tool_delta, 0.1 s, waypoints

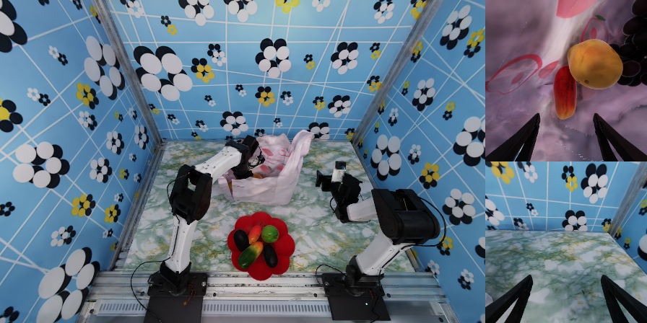R 390 726 558, 2 24 97, 100 -2 -2, 92. L -8 745 551, 0 97 26, 52 22 -82, 74. Camera 842, 0 76 65, 100 0 0

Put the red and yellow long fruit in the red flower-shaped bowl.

R500500500 L499499512500499500495
